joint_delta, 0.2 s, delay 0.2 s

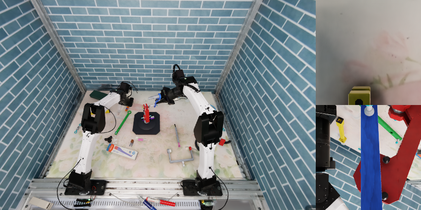R joints 15 117 117 -68 -47 85, 409 -67 243, 6 77 -64, -86 -29 -43, 13. L joints -15 144 121 -39 -2 -2, 578 154 27, 47 -9 -88, -21 -98 -1, 37. Camera -151 -63 861, 65 -1 -76, 0 -100 1

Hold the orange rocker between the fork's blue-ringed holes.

R500500500500500500487 L505522517519501500501
